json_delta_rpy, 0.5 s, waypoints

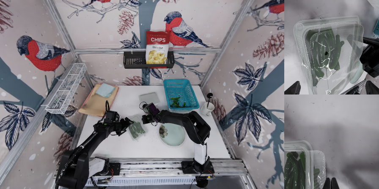R 333 51 35, 24 56 -79, 40 -80 -45, 0. L 252 155 94, 31 -62 -72, 34 -64 69, 89. Camera -107 60 898, 64 -1 -77, -2 -100 0

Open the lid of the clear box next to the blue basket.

{"right": {"position": {"x": 3.0, "y": 1.2, "z": 2.8}, "rotation": {"roll": 0.1, "pitch": -0.9, "yaw": -0.1}}, "left": {"position": {"x": 4.4, "y": -0.7, "z": 4.2}, "rotation": {"roll": -0.1, "pitch": -0.7, "yaw": -0.1}, "grip": 0.93}}
